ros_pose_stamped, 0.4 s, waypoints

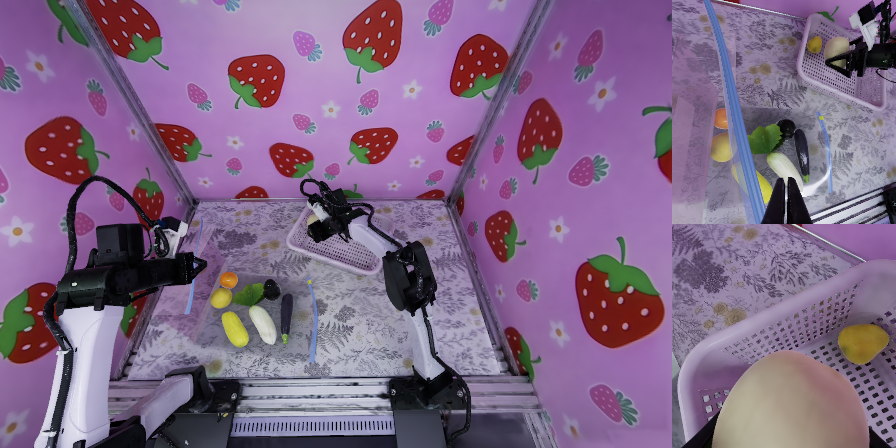R 493 0 130, 43 52 -74, 67 -73 -12, 70. L 239 265 318, 59 -36 -72, -14 -93 34, 3. Camera -110 -59 900, 63 -1 -78, -1 -100 0
right_pose: {position: {x: 0.4927, y: 0.0003, z: 0.1299}, orientation: {x: -0.876, y: -0.317, z: -0.313, w: 0.184}}
right_gripper: {position: 0.0705}
left_pose: {position: {x: 0.2388, y: 0.2647, z: 0.3183}, orientation: {x: 0.928, y: -0.009, z: 0.321, w: 0.188}}
left_gripper: {position: 0.0030}

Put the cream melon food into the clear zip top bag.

right_pose: {position: {x: 0.4532, y: 0.0471, z: 0.1575}, orientation: {x: -0.811, y: -0.429, z: -0.349, w: 0.192}}
right_gripper: {position: 0.0300}
left_pose: {position: {x: 0.2390, y: 0.2646, z: 0.3185}, orientation: {x: 0.928, y: -0.012, z: 0.322, w: 0.187}}
left_gripper: {position: 0.0000}
